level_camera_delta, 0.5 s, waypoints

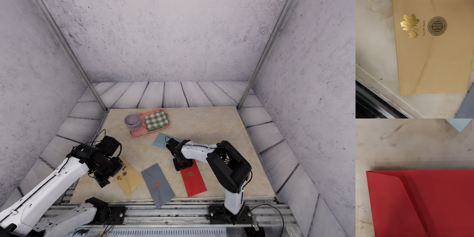R 25 787 301, 3 100 5, 96 -5 29, 45. L -312 663 211, 2 100 2, 66 -3 75, 72. Camera 802, -1 75 66, 100 1 0

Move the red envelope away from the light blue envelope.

R505510494496500499489 L500500500499499499501
